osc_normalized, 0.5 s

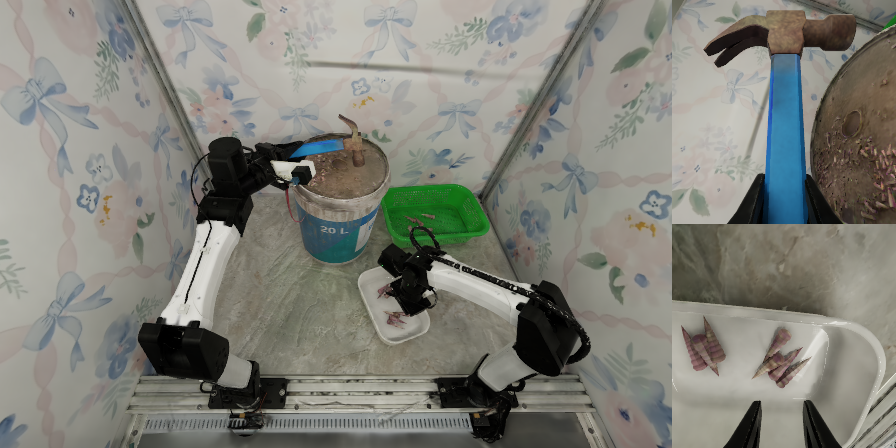R 207 -133 99, 2 -7 -100, -90 -43 1, 29. L 430 160 479, 72 -69 -2, -20 -19 -96, 25. Camera -119 78 884, 63 -1 -78, 0 -100 1

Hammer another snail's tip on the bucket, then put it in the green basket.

[0.040, -0.126, -0.251, 0.045, -0.140, -0.296, 0.36, 0.000, 0.000, 0.000, 0.000, 0.000, 0.000, 1.00]
